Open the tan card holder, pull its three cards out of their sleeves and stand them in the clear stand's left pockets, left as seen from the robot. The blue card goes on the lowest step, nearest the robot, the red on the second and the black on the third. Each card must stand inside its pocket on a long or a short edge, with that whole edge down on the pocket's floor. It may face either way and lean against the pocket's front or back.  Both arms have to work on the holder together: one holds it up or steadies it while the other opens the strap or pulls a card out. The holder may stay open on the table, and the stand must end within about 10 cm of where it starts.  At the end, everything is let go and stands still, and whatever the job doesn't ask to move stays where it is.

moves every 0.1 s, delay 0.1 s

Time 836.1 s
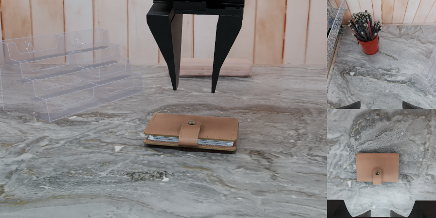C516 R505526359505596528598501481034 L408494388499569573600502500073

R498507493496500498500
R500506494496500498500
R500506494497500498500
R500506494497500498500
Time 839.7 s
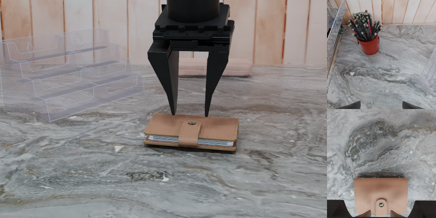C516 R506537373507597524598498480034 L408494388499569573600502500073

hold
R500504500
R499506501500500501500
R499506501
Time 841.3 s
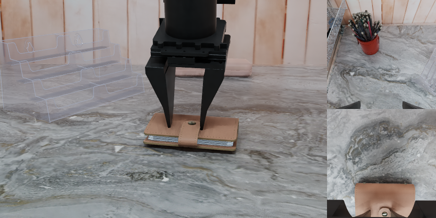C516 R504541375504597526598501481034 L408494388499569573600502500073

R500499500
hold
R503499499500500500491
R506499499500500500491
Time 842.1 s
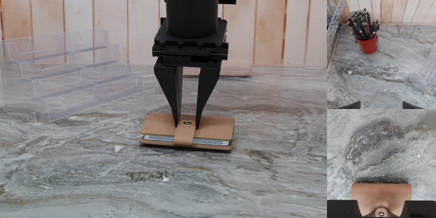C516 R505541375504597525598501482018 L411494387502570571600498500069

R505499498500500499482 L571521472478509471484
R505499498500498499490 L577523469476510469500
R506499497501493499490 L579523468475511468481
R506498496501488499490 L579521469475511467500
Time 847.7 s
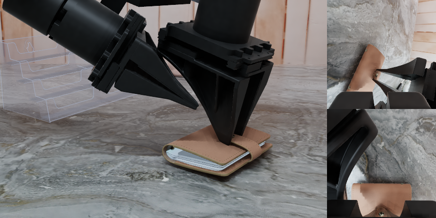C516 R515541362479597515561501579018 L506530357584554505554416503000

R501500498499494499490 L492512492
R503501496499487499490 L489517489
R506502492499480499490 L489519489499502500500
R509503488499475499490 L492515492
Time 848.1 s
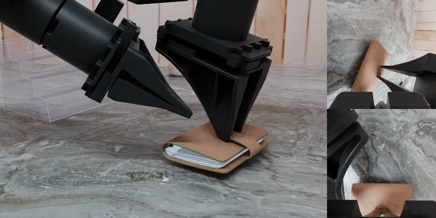C516 R515540363479596515558500582018 L504532355584554504554416503000

R511503484498471498490 L495510495500501500500
R514505481497470498490 L497509497
R515508480496470497490 L498509497
R515508479495470497490 L504510498499499501500
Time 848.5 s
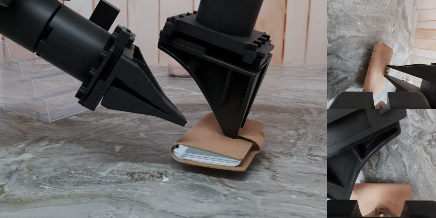C516 R516539361475596512537498593018 L503533354585553503553415503000

R514508479495470497490 L509510499
R513507480496472497490 L515512500
R512507481496476498490 L520512501
R511507483496481498490 L519511503
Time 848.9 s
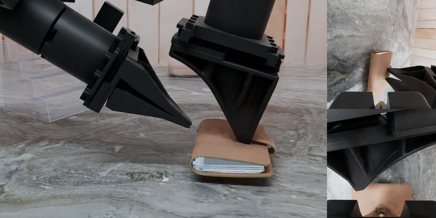C516 R518539358475597505512498599018 L505534354585553502553415503000

R509508485496486498490 L517510504
R508508487496490498490 L514510504501497501500
R507508487496492498490 L513511504501497501500
R507508488496494499490 L512511503500497502500
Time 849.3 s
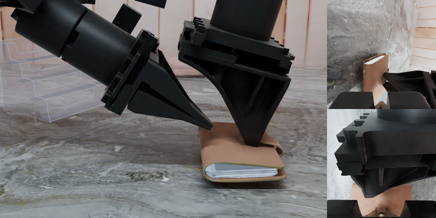C516 R520539357475597503501497600018 L510534354585553502552415503000

R507508488495495499490 L511511503500497502500
R507508488495497499490 L511510503500498502500
R506508489495498499490 L510511502
R506507490496499498490 L508512502
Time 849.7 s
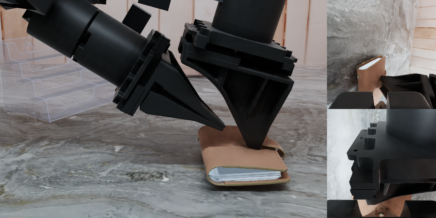C516 R520540356475597501498498600018 L513534354585552502552415503000

R505505493497499499490 L505512501
R505505493497499499490 L503512501
R504505494 L503512502
R503503496 L503512502
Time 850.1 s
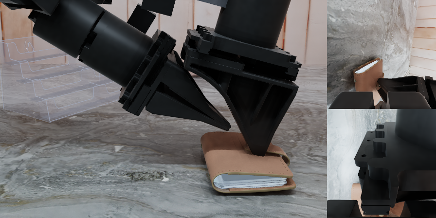C516 R521541354475597499497500600018 L514534354585552502552415503000

R501501499 L503512501
L502510501
L501505501
L501501502
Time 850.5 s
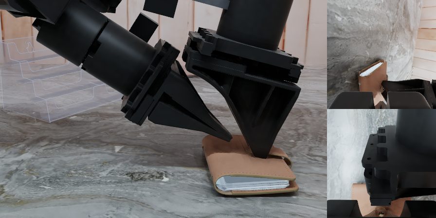C516 R521541354475597498497501600018 L514537354584554502554416504000

hold
hold
hold
hold
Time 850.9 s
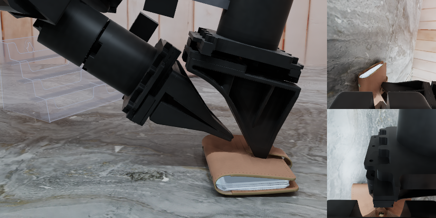C516 R521541354475597498497501600018 L515537354584554503554416504000

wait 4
L502502499501501499500
L504504499
L505506498
L505507497
L504503498
L502503500
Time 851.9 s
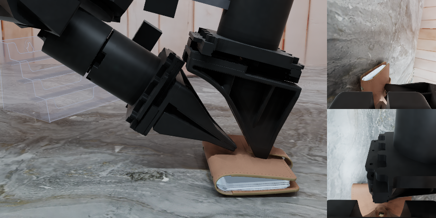C516 R521541354475597498497501600018 L516540354584554503554416503000

L501505501
L501505501
L500508500
L499509499
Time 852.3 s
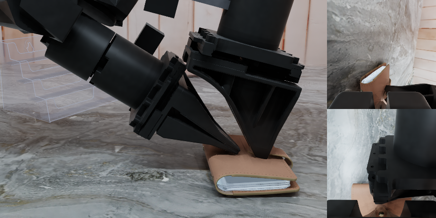C516 R521541354475597498497501600018 L516540354585553503553415502000

L499510499
L500500500500500500500
L500500500
hold
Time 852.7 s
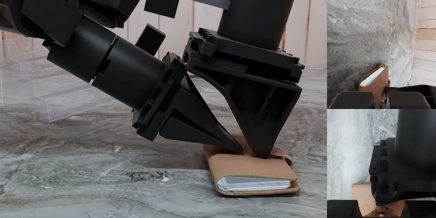C516 R521541354476597498496501600018 L517540354586551503551414502000

hold
L499502500500500500500
L499504500
L498508500
L496511499
R500498499499499502490 L496511499
R500496498499498504490 L495511498
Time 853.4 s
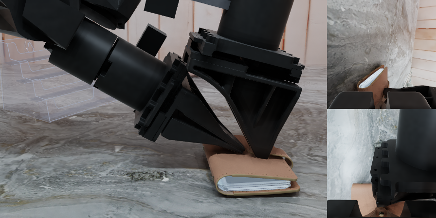C516 R521541354476597498497501600018 L518540355587550503550413501000

R499491497498497509490 L494511497
R499487497499496514490 L494511496498500503500
R499484497500495521490 L494511496498500503500
R499482498501494526490 L493512496498500504500
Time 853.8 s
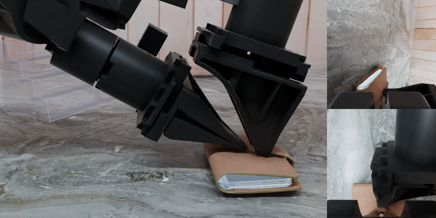C516 R522540354468595495497504600018 L518540355587548503548413500000

R500482499502494529490 L493513496498499504500
R501483499502494530490 L493512496498500504500
R502485499503494531490 L493512496498500504500
R503487499504494530490 L493512496497500505500
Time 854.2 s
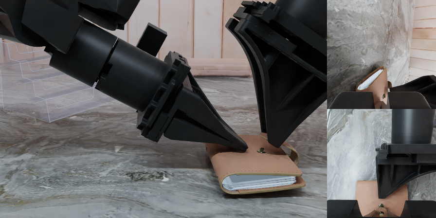C516 R524537354443582494495504600018 L518540355588547504547412499000

R505489498504495529490 L493512496497500505500
R507490498505495528490 L493512496497500505500
R510494499504497527490 L493512495497500505500
R513498499503498525490 L494511496497500505500
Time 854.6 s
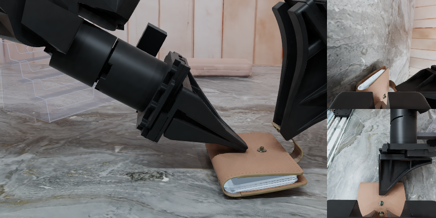C516 R526535354420560495494501600018 L518540355588547504547412499000

R515504501501501517490 L494511496497500505500
R516507502500502509490 L494511496497500505500
R513505503502501502516 L494511496497500505500
R511504503503499498516 L494511496497500505500
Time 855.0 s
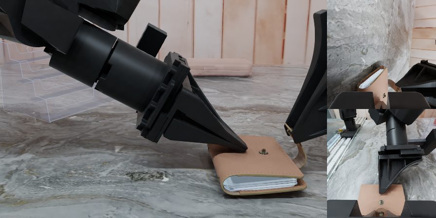C516 R529536354408539496497504600018 L518540354588547503548412499000

R510503504504499495516 L494511496497500504500
R506501505505498496500 L495509497497500503500
R504501506506498496500 L495509497497500504500
R504500506506498496500 L495509497497500504500
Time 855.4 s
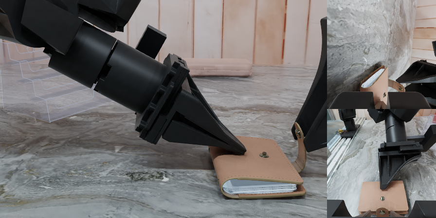C516 R531537353408540496498506600034 L518540354588548503548412500000

R504500507505498497500 L495509497498500504500
R503499507505498498500 L495509497497500504500
R501498505504499499500 L495509497497500504500
L495509496497500504500
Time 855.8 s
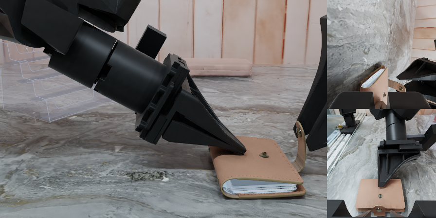C516 R532537354410543496497502600034 L518540354588548503548412500000

R503494496497501500500 L495509497497500504500
R506488493494502500500 L495509497497500504500
R509484498489508496500 L495509497497500504500
R510481504486514493500 L495509497497500504500
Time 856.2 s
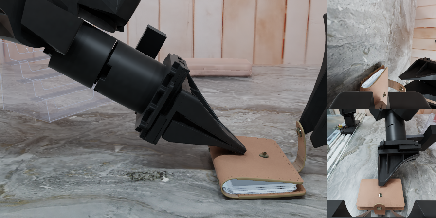C516 R533536354410543496498504600034 L518540354588548503548412500000

R505484506479523488493 L495509496497500504500
R502490507473530485493 L495509497497500504500
R498494502465536484493 L495509496497500504500
R495498497459539484500 L495509497497500504500
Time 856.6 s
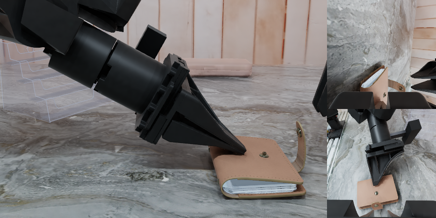C516 R535530356416554507518516597025 L518540354588548503548412500000

R495500492455542484492 L495509497497500504500
R495499491455544484500 L495509497497500504500
R495495494458544483493 L495509496497500504500
R494492496460543483500 L495509497497500504500
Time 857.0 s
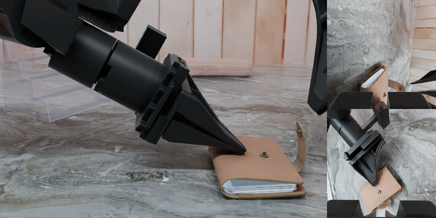C516 R533529354430571509554544572016 L518540354588548503548412500000

R494491497461542483494 L495509497497500504500
R494494494460541483494 L495509497497500504500
R494499494463538481500 L495509497497500504500
R495501494467535480500 L495509496497500504500
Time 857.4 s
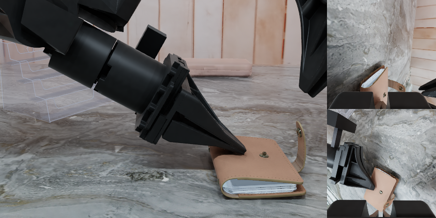C516 R531526356445583507581550531007 L518540354588548503548412500000

R492506496478526478500 L495509496497500504500
R490511498488517477500 L495509497497500504500
R488512496493508481500 L495509497497500504500
R487511495495503486500 L495509497497500504500
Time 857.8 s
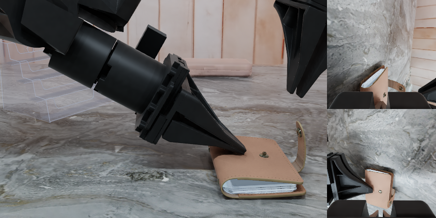C516 R528527355464593501593536506007 L518540354588548503548412500000

R493507497496503492500 L495509496497500504500
R496504498497503495500 L495509497497500504500
R498503498497503498500 L495509497497500504500
R497502498497503499500 L495509497497500504500
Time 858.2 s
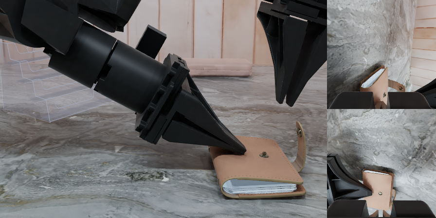C516 R527529355473596500596527505007 L518540354588548503548412500000

R496502498497502499500 L495509497497500504500
R496502498497502499500 L495509497497500504500
R497501498497501500500 L495509497497500504500
R498501498 L495509497497500504500
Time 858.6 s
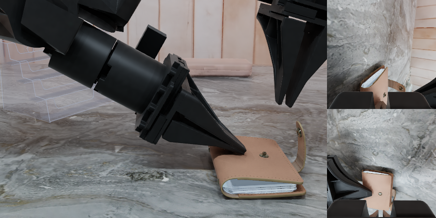C516 R526529355474596499596526503007 L518540354588548503548412500000

L495509496497500504500
L495509497497500504500
L495509496497500504500
L495509496497500504500
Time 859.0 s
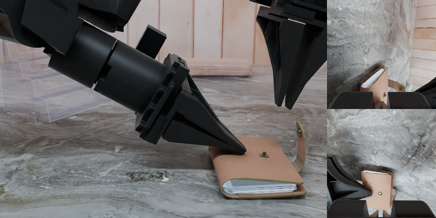C516 R526529355474597498597526502007 L518540354588548503548412500000

R496504502501499502500 L495509497497500504500
R493508504503499503500 L495509497497500504500
R494516503503497507500 L495509497497500504500
R497523500502496509500 L495509497497500504500
R508523496500495513500 L495509497498500504500
R517519497500495516500 L495509497497500504500
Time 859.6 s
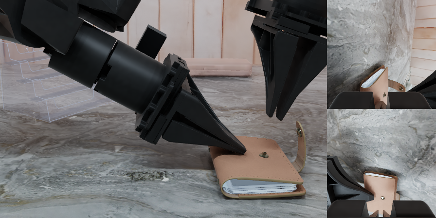C516 R525533354469595498595531504007 L518540354588548503548412500000

R525514502502496517500 L495509497497500504500
R524511503503496516500 L495509497497500504500
R516508501504494513500 L495509497497500504500
R511511501503495513500 L495509497497500504500
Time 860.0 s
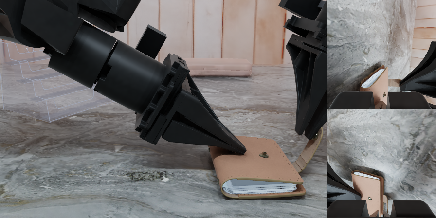C516 R532537355456590497590544501007 L518540354588548503548412500000

R508513501503497513500 L495509496497500504500
R507512501502498511500 L495509497497500504500
R501511500502499510500 L495509497497500504500
R494508500503498510500 L495509497497500504500
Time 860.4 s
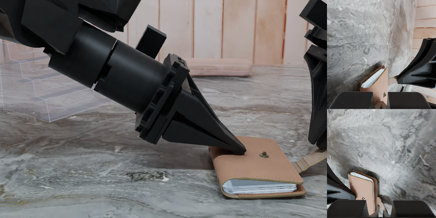C516 R535539355446584497584554501007 L518540354588548503548412500000

R492508499502499510500 L495509497497500504500
R493508498501500509500 L495509496497500504500
R494507497500500507500 L495509497497500504500
R495507495500500505500 L495509497497500504500
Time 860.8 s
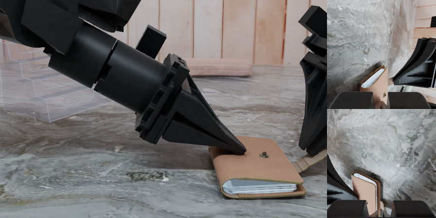C516 R533541355439579497579561501007 L518540354588548503548412500000

R496506495500500504500 L495509497497500504500
R498505495 L495509497497500504500
R499504496 L495509497497500504500
R500504497 L495509496497500504500
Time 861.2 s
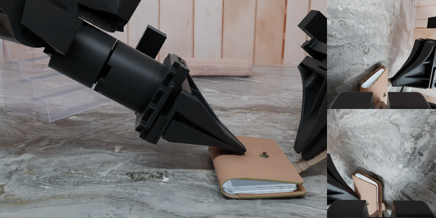C516 R531541355437578497578563501007 L518540354588548503548412500000

R500504496 L495509497498500504500
R501504496 L495509497497500504500
R501504496 L495509497497500504500
R501502497 L495509497497500504500
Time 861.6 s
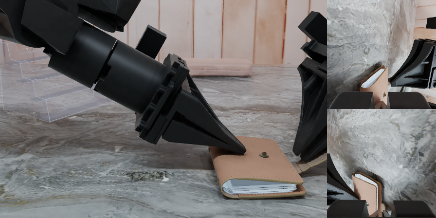C516 R531542354436577497577564501007 L518540354588548503548412500000

L495509497497500504500
L495509497498500504500
L495509497497500504500
R500503502501500502500 L495509497497500504500
R499505503502500504500 L495509497497500504500
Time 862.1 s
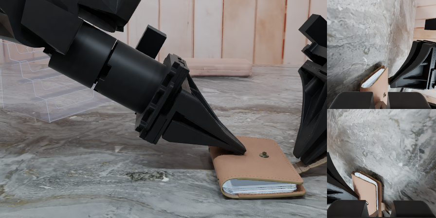C516 R531542354436576497576564501007 L518540354588548503548412500000

R498508503501500503500 L495509497497500504500
R498509503 L495509496497500504500
R498507502 L494508496497500504500
R498507500501499500500 L493508495496500505500
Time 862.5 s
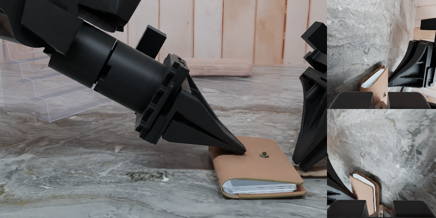C516 R531544354434575497575567500007 L518540354588548503548412500000

R498506500 L488504493496500507500
R499505501 L484499492495500509500
R500505501 L473499490495501512500
R500506501 L467499490495501514500
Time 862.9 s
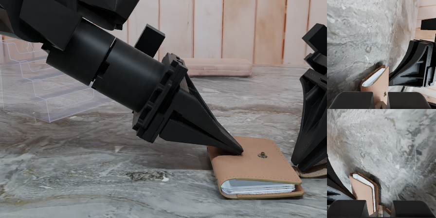C516 R531544354432573497574568499007 L516540354586551503551414501000

R500505501 L471499492497501511500
R501505501 L475497495498500509500
R501505501 L483488500501500504500
R501505501 L491475507505500499500
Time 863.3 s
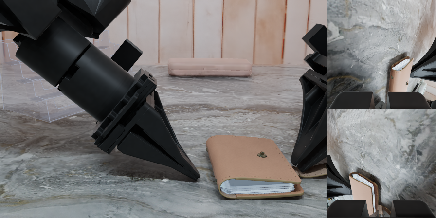C516 R531544354432573497573568499007 L506545350576564498564424507000

R501505501 L497478509506500497500
R501505501 L503481510507499494500
R501505501 L507483511508499493500
R501505501 L507485511507499493500
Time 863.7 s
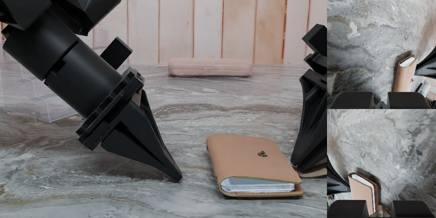C516 R531544354432573497573568499007 L502545350574567498567426507000

R501505501 L507488510506499494500
R501505501 L506491509505499495500
R501505501 L506491510505499496500
R501505501 L506491510505499496500
